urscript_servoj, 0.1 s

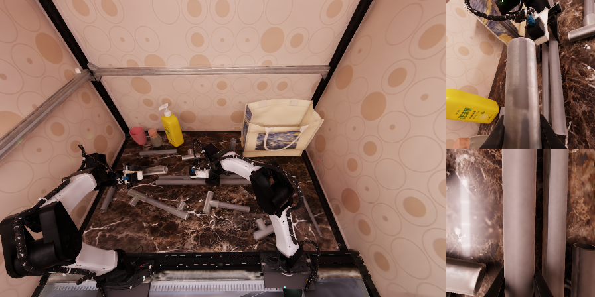R joints 40 122 91 -45 -15 -51, 352 -3 44, 5 35 -93, 100 -4 4, 26. L joints 16 90 58 -34 66 110, 347 253 175, 42 -83 -37, -75 -9 -66, 32. Camera -55 -51 795, 64 -4 -77, -6 -100 1
servoj([0.6999, 2.1210, 1.5933, -0.7771, -0.2540, -0.8951]) # right
rq_move(184) # right
servoj([0.2843, 1.5710, 1.0051, -0.5998, 1.1543, 1.9241]) # left
rq_move(169) # left

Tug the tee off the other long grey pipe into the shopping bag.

servoj([0.7009, 2.1334, 1.6070, -0.7736, -0.2641, -0.8945]) # right
rq_move(255) # right
servoj([0.2559, 1.5844, 0.9910, -0.4632, 1.2307, 1.8685]) # left
rq_move(255) # left
